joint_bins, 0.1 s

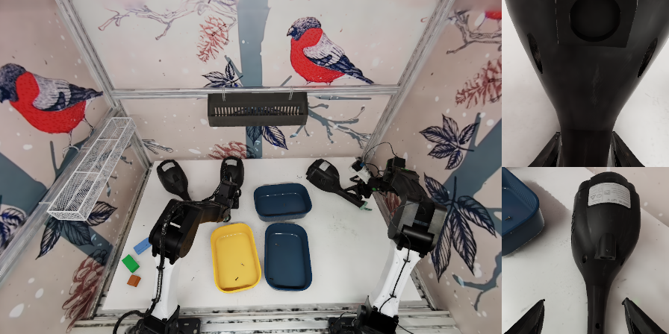R joints -23 129 107 -50 -47 -67, 504 -387 112, 47 59 -66, 78 -62 1, 73. L joints -22 123 70 10 -13 -15, 509 140 23, 73 -5 -68, -3 -100 3, 44. Camera -93 43 896, 67 0 -74, -1 -100 0

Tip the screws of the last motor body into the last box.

128 128 128 128 128 128 204 128 128 127 129 128 128 0
